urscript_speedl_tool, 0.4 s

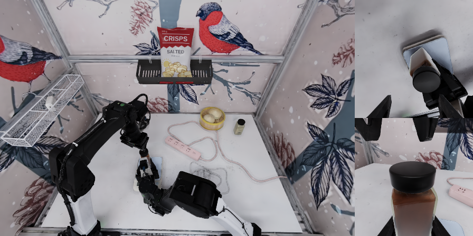R -161 727 408, -23 3 97, 97 -3 23, 44. L -188 625 427, 3 100 3, 93 -2 -37, 60. Camera 802, -1 71 70, 100 1 0

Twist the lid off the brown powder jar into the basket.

speedl(in_tool([0.000, 0.002, 0.000, 0.00, 0.00, 0.00]), a=5) # right
rq_move(255) # right
speedl(in_tool([0.011, 0.023, 0.012, 0.01, -0.04, -0.01]), a=5) # left
rq_move(94) # left
